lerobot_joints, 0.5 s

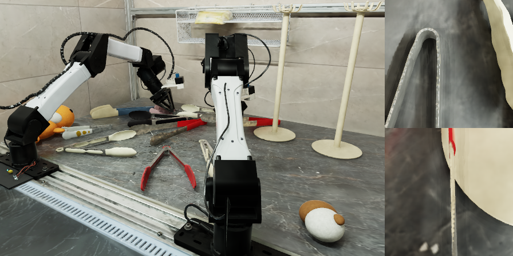R joints 31 145 128 -56 29 49, 517 -95 36, 46 -29 -84, -42 -90 8, 4. L joints 1 148 133 -58 31 62, 564 225 35, 26 -52 -82, -91 -42 -2, 27. Camera -374 -458 372, 80 49 -34, 53 -85 0
{"right_j1.pos": 30.8, "right_j2.pos": 145.4, "right_j3.pos": 128.0, "right_j4.pos": -55.8, "right_j5.pos": 28.7, "right_j6.pos": 49.3, "right_grip.pos": 5, "left_j1.pos": 0.8, "left_j2.pos": 148.3, "left_j3.pos": 133.1, "left_j4.pos": -58.0, "left_j5.pos": 31.5, "left_j6.pos": 61.6, "left_grip.pos": 29}

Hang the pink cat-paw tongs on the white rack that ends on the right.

{"right_j1.pos": 23.9, "right_j2.pos": 108.5, "right_j3.pos": 92.6, "right_j4.pos": -51.8, "right_j5.pos": 2.6, "right_j6.pos": 13.4, "right_grip.pos": 0, "left_j1.pos": 0.8, "left_j2.pos": 148.5, "left_j3.pos": 128.1, "left_j4.pos": -50.4, "left_j5.pos": 29.9, "left_j6.pos": 59.7, "left_grip.pos": 28}
